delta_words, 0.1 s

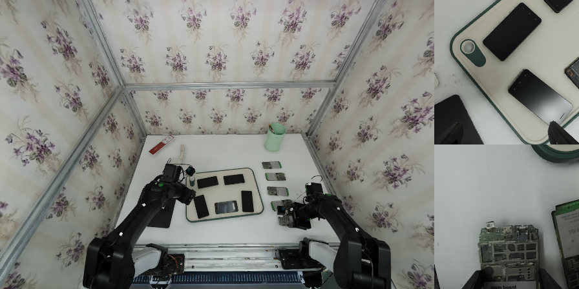R 332 859 286, -33 94 6, 12 -3 99, 50. L -152 771 391, 26 87 41, 84 0 -55, 78. Camera 899, -1 75 67, 100 1 0

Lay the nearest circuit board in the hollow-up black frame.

R left 12 up 40 near 4 tipnear 1 tipleft 1 close 5 L right 0 close 1
